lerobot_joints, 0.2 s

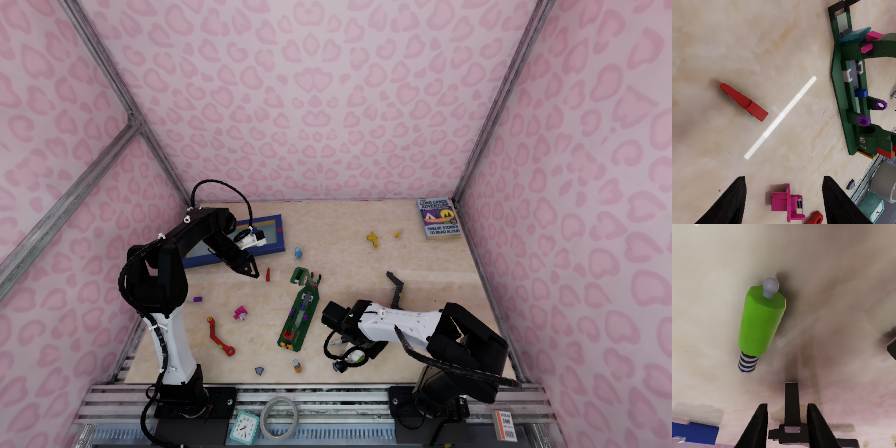R joints 56 86 43 -52 19 -75, 157 -171 30, 21 -26 -94, 75 66 -1, 28. L joints -2 119 94 -76 29 40, 351 209 88, -21 -48 -85, -58 -65 50, 56. Camera -114 -80 884, 64 1 -77, 0 -100 -2
{"right_j1.pos": 55.9, "right_j2.pos": 85.8, "right_j3.pos": 42.6, "right_j4.pos": -52.4, "right_j5.pos": 19.3, "right_j6.pos": -74.8, "right_grip.pos": 30, "left_j1.pos": -2.4, "left_j2.pos": 119.4, "left_j3.pos": 94.5, "left_j4.pos": -76.2, "left_j5.pos": 29.2, "left_j6.pos": 39.9, "left_grip.pos": 59}

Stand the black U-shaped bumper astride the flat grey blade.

{"right_j1.pos": 56.0, "right_j2.pos": 85.8, "right_j3.pos": 42.6, "right_j4.pos": -51.7, "right_j5.pos": 19.6, "right_j6.pos": -74.7, "right_grip.pos": 31, "left_j1.pos": -2.4, "left_j2.pos": 119.4, "left_j3.pos": 94.5, "left_j4.pos": -76.2, "left_j5.pos": 29.2, "left_j6.pos": 39.9, "left_grip.pos": 58}
